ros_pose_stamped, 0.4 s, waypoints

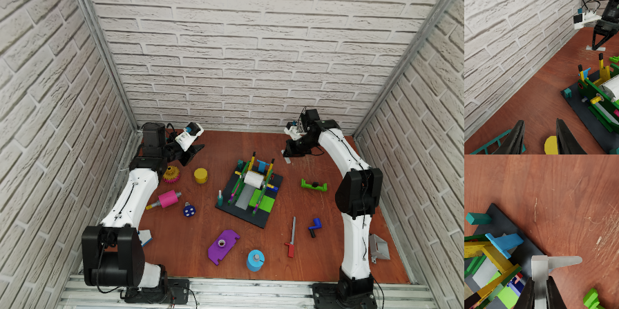R 500 -155 130, 22 37 -90, 30 -91 -30, 14. L 420 201 279, 69 -62 -38, -72 -64 -26, 33. Camera -111 93 905, 61 -2 -79, 2 -100 4
right_pose: {position: {x: 0.4996, y: -0.1545, z: 0.1301}, orientation: {x: -0.967, y: -0.133, z: -0.135, w: 0.172}}
right_gripper: {position: 0.0141}
left_pose: {position: {x: 0.4202, y: 0.2007, z: 0.2788}, orientation: {x: 0.726, y: -0.406, z: 0.541, w: 0.122}}
left_gripper: {position: 0.0333}

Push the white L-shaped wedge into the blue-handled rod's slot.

right_pose: {position: {x: 0.4844, y: -0.1276, z: 0.1835}, orientation: {x: -0.941, y: 0.049, z: -0.088, w: 0.324}}
right_gripper: {position: 0.0000}
left_pose: {position: {x: 0.4544, y: 0.1109, z: 0.2774}, orientation: {x: 0.528, y: -0.511, z: 0.665, w: 0.135}}
left_gripper: {position: 0.0329}
